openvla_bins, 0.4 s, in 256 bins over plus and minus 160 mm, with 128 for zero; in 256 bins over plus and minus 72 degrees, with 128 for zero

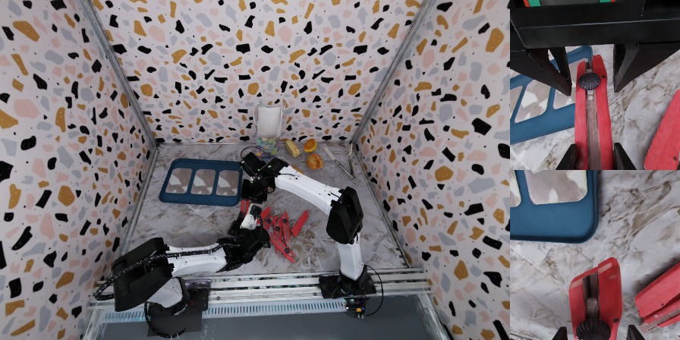R -32 118 852, -38 50 78, 92 32 25, 43. L -43 175 819, -4 -52 85, 90 35 26, 28. Camera 882, 3 -62 -79

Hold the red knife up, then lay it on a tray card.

131 112 118 120 138 142 111 128 128 128 128 128 128 0
